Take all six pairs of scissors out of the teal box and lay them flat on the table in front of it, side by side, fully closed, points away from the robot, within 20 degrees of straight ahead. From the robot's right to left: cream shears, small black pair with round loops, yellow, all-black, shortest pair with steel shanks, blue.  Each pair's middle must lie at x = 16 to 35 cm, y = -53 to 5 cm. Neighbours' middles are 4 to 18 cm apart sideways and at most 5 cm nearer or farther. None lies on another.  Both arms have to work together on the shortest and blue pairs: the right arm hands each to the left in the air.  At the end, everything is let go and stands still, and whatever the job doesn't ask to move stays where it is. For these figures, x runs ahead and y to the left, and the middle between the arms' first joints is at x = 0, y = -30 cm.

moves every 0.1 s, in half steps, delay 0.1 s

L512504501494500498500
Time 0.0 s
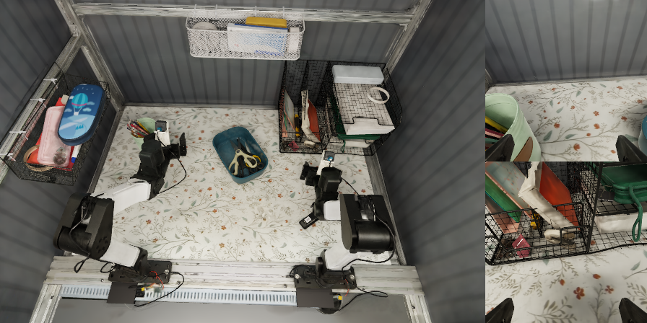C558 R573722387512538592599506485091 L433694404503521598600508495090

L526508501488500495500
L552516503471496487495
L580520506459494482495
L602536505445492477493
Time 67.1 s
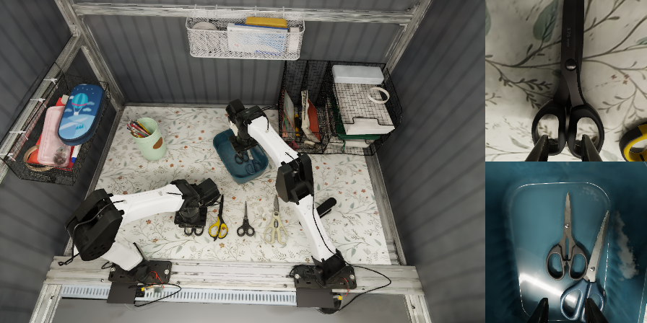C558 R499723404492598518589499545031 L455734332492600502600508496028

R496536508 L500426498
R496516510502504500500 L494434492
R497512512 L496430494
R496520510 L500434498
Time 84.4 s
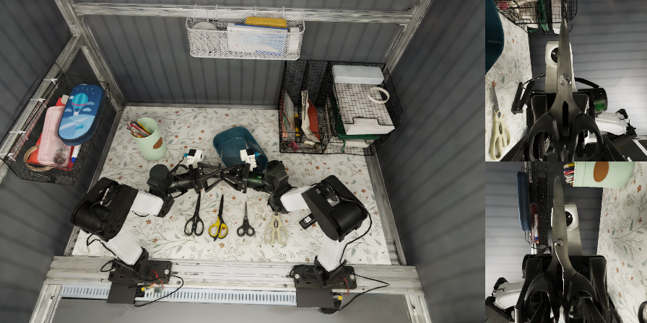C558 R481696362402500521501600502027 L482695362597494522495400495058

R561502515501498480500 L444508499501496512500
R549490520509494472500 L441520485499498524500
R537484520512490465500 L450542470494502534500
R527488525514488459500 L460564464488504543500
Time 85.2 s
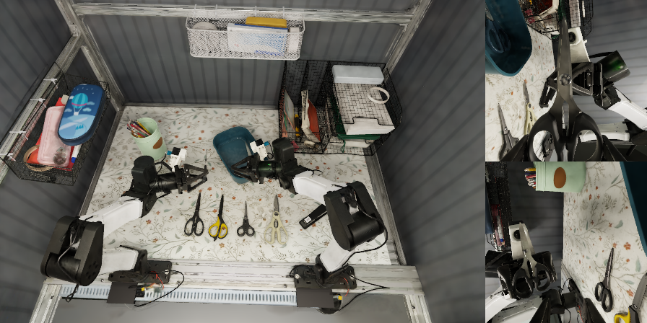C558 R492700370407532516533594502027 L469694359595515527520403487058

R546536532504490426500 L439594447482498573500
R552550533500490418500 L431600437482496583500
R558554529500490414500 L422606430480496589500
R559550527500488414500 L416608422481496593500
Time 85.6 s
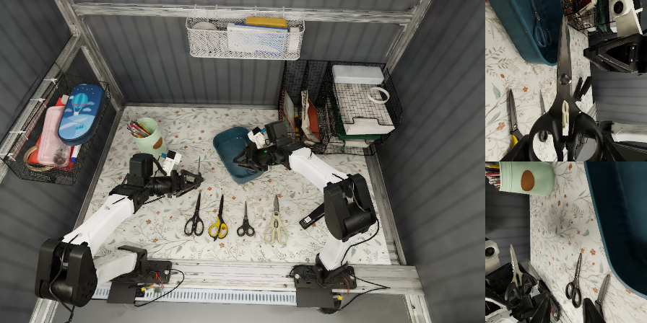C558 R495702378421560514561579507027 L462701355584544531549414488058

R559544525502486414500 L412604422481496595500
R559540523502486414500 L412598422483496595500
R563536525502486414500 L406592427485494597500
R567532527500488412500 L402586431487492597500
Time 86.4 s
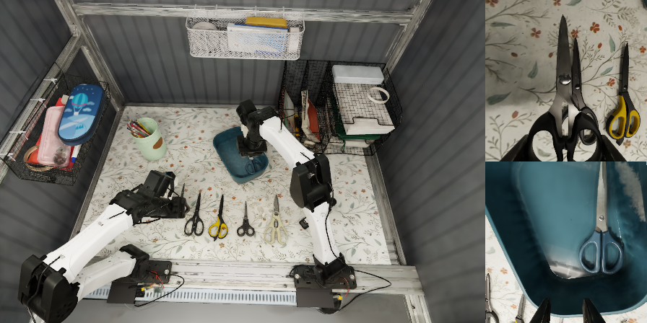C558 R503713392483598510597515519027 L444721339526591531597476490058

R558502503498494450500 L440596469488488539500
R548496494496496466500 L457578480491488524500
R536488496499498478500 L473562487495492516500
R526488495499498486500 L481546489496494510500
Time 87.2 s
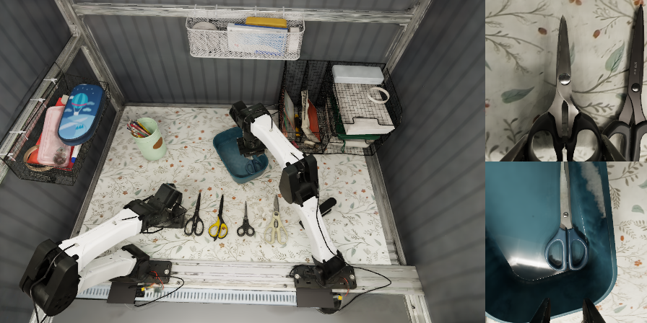C558 R510715393507599508597491522027 L439736337510594532599492494058

R506492502 L477526477489496511500
R504500500 L475526475489496511515
L475526475489496511515
L477522477489496511510
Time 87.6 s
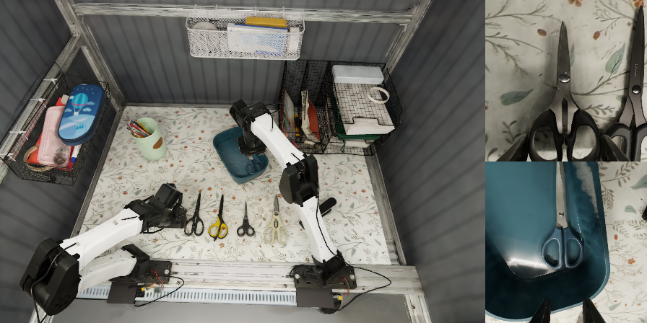C558 R511714393508599509597490523027 L438737337509594531600492494067

L483514481490498508500
L487508487494498506500
L492504490
L496502494
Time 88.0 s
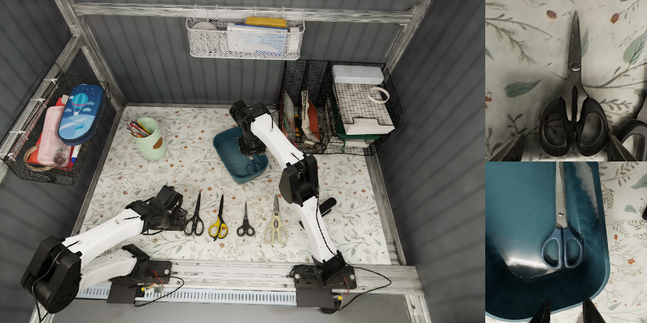C558 R511714393509599509597490523027 L436739335506596528600496495072

hold
hold
hold
hold
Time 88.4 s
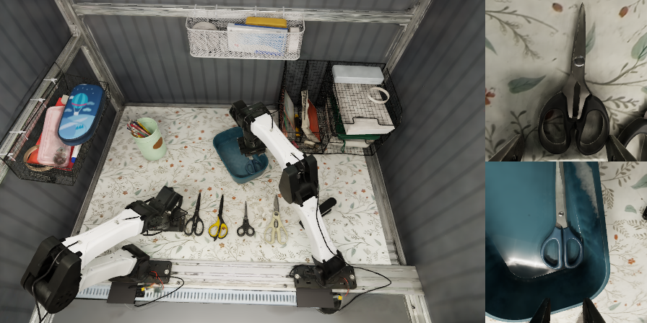C558 R511714393509599509597490523027 L435739334504596527600497496072

R500508500500500498500 L502494504
R502516500498500496500 L502490506
R502536498498500492500 L504472508
R502554498495500488500 L507456512
R502570498495500488500 L509426516
R498578500498500492500 L509408514
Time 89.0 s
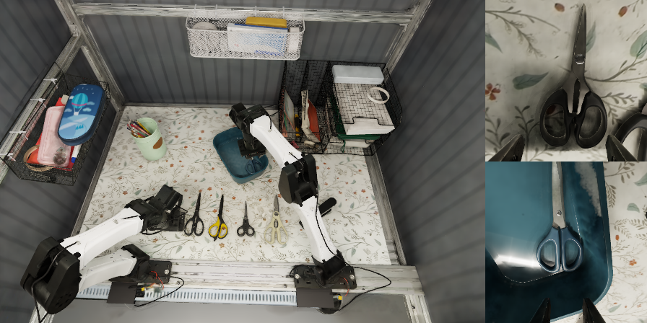C558 R512719393512599507596487523027 L435736335504596526600497496072

R498556500 L504430506
R494544504 L498436496
R492530508506500500500 L494444490
R494530504 L498436496
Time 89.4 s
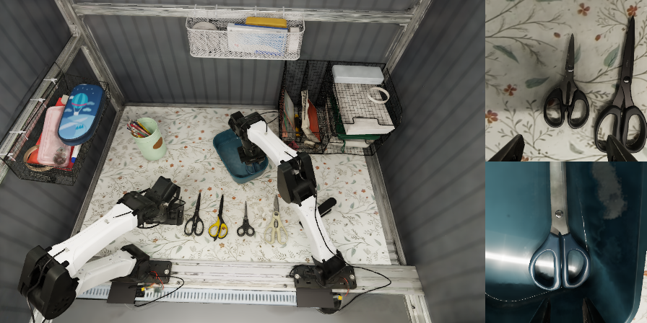C558 R512728392515599504596484524027 L436725336504596528600496496072

R494532502 L502438500
R496534502 L500450498
R496526500 L500466496
R496524500 L502478498
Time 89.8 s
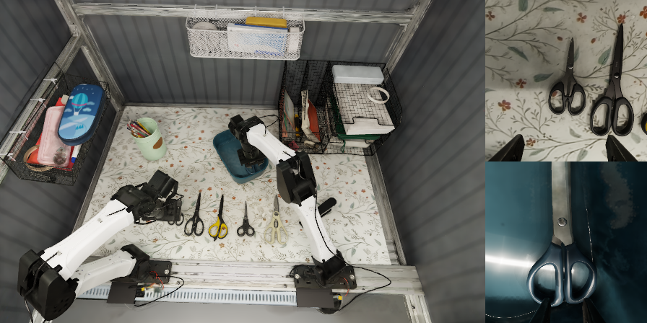C558 R512733393515599505596484524027 L436718336504596527600497497072

R496524500 L504484500
R498522498 L506486504
R498524496 L506484506
R498524496 L506484508
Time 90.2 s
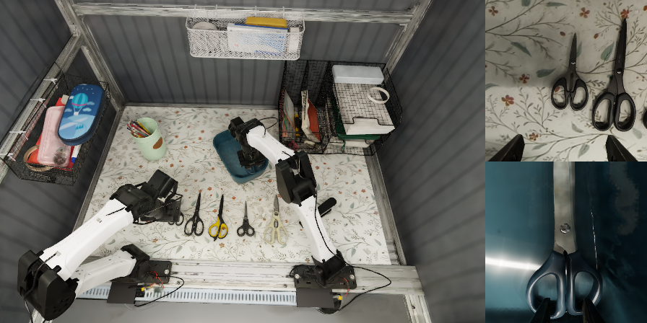C558 R512736393515599506596484524027 L435717335503597526600498497072

R498524496 L506486508
R500524496 L506490506
R500522496 L504496502
R500518494
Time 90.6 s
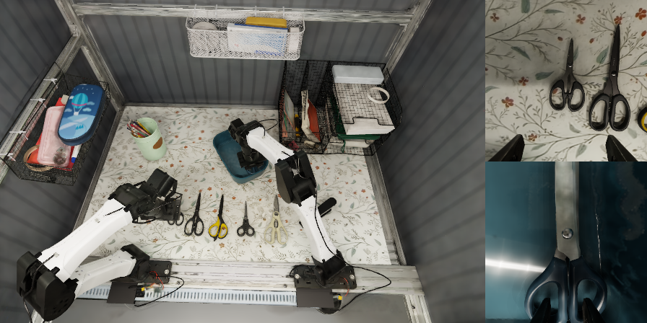C558 R511738393514599506596485524027 L436715336504596528600497496072

R500516494
R500512494
R500510494
R500510494
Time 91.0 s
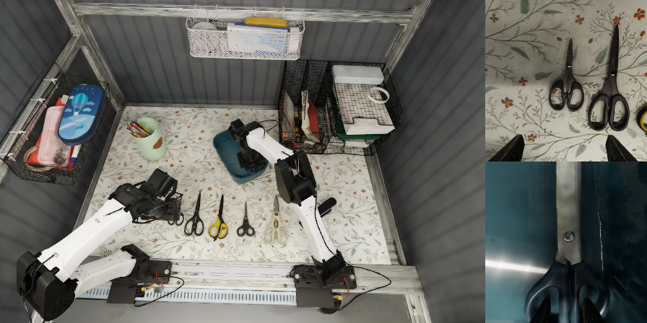C558 R511739393514599507596485524027 L436715336504596528600497496072

R502510494
R502510494
R502510494
R502510494
R502510494
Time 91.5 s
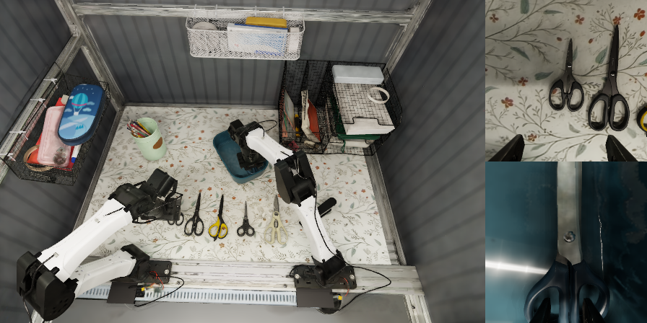C558 R511739393515599507596483524027 L436715336504596528600497496072

R502510494
R502510494498502500494
R502510494498502500494
R504510494498502500488
R506508494498502500488
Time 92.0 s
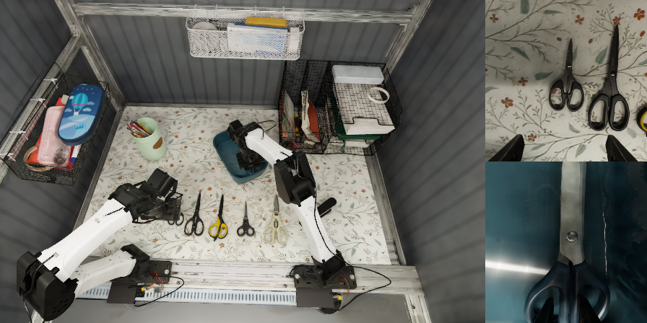C558 R511739393515599508596484525020 L436715336504596528600497496072

R508508496498502500490
R508508494496502500491
R508508494496502500494
R508508494496502500494
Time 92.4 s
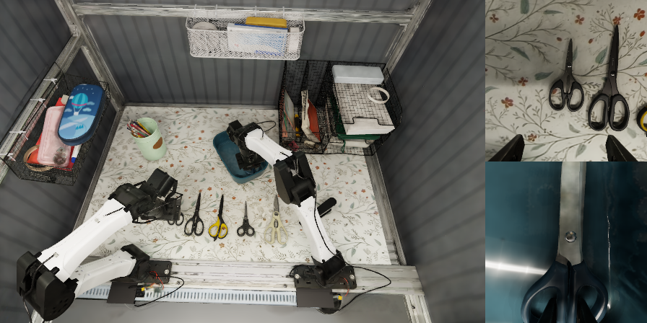C558 R510739393515599508596484525017 L436715336504596528600497496072

R506502494496502500504
R504496496
R500476496
R498456498
R494426502500504502500
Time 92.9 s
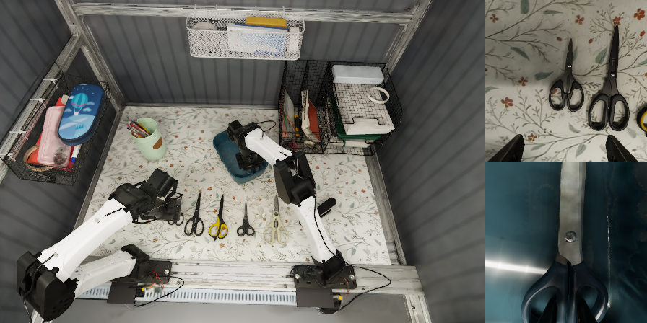C558 R510738393515599507595483525017 L436715336504596528600497496072

R492402502502504504500
R494388500506502506500
R496386494508502508500
R501408488506502506500
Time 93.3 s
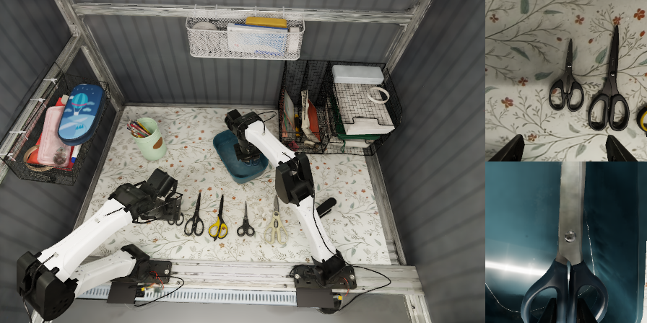C558 R508726396512599512596485523017 L436715336504596528600497496072

R503416486506502506500
R502428490508502506500
R502438494508502506500
R500442496508500508500
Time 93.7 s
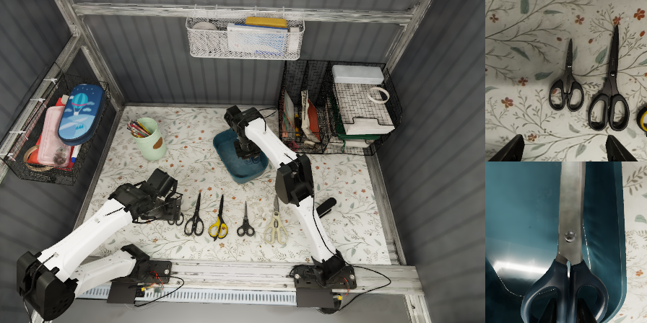C558 R508721395513599511596485523017 L436715336504596528600497496072

R500442498510500507500
R500442500510500507500
R500442500510500507500
R500448500508500506500
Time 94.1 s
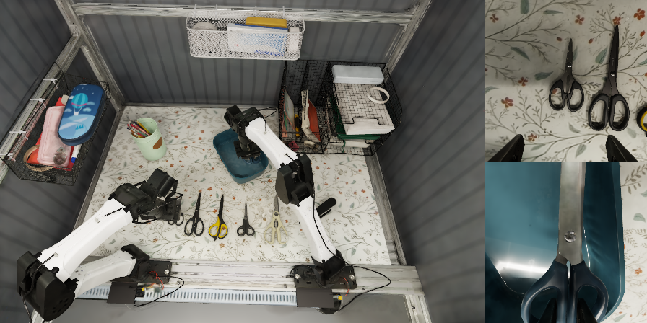C558 R508719395512598512596485523017 L436715336504596528600497496072

R500464500506500504500
R498484500
hold
R498506500
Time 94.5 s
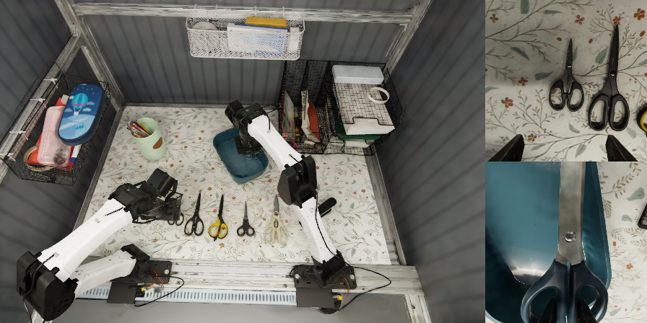C558 R508713395510598516596486523017 L436715336504596528600497496072

R498506500
R498504502
R498504502
R500504502
R500508502
R500508502
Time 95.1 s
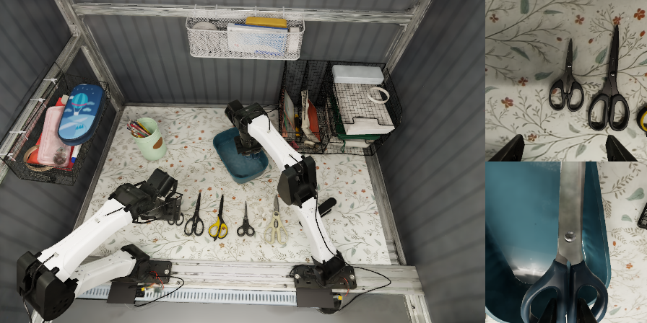C558 R508713395510598516596487523017 L436715336504596528600497496072

R500508500
R500508500
R500508500
R500508502
R500508502
R500508500
R500508500
R500508500
R500506500
R500504500
R500504500
R496500494498502508500 L504496504500500492500
R490494491497502516500 L508490508499500486500
R477480475496502534500 L523478519499502470500
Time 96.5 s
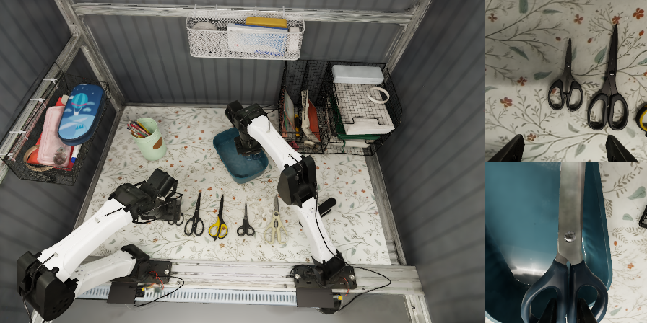C558 R508715394510598514597487523017 L436715336506596527600495496072

R464446468499504554500 L531466526500502456500
R448416459502508574500 L546456536499506440500
R436394463506510590500 L558452539498510428500
R426400462505510600500 L570452541500512418500
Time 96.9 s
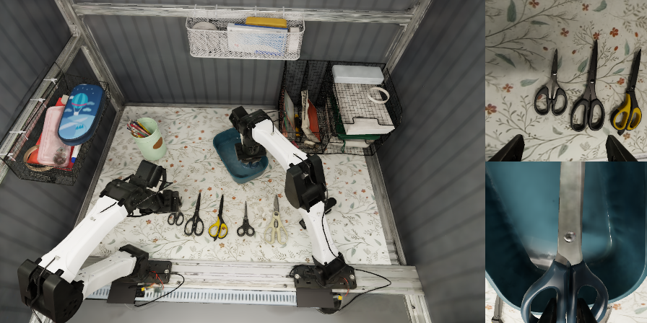C558 R505716386492600506598506520017 L439711341524593527597475502072

R420414458503510604500 L578454542502514414500
R414424460501508606500 L580454542504516410506
R410424462503506606500 L580458542503516408506
R408416467505506608500 L576464538503514408507
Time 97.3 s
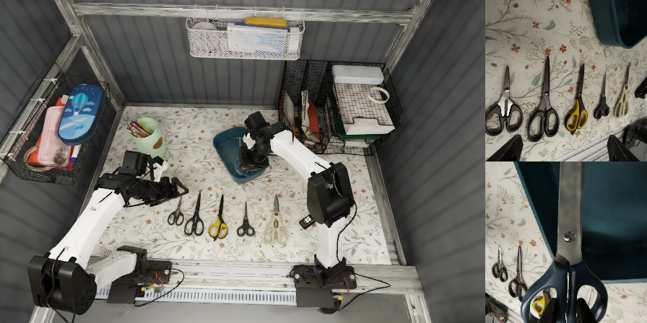C558 R499711375453588504588546510017 L447705349558577526580439502076

R408406468507506610500 L574462536503512406505
R415398474509506606500 L568458537506510412505
R421392478513504603500 L560452539506508416500
R429388483517502595500 L550450536508506427500
